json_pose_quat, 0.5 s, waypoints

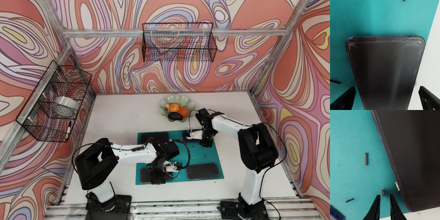R 318 -155 25, 1 0 -100, 98 -22 1, 15. L 144 91 21, -2 2 -100, -99 -14 2, 91. Camera -130 32 888, 62 4 -78, 6 -100 -1
{"right": {"position": [0.318, -0.155, 0.025], "rotation": [0.002, 0.781, 0.624, 0.003], "gripper": 0.015}, "left": {"position": [0.144, 0.091, 0.021], "rotation": [0.002, 0.756, -0.655, -0.014], "gripper": 0.091}}

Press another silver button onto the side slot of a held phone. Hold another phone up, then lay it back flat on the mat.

{"right": {"position": [0.316, -0.156, 0.015], "rotation": [0.001, 0.781, 0.624, -0.010]}, "left": {"position": [0.144, 0.091, 0.017], "rotation": [0.002, 0.753, -0.657, -0.014], "gripper": 0.092}}
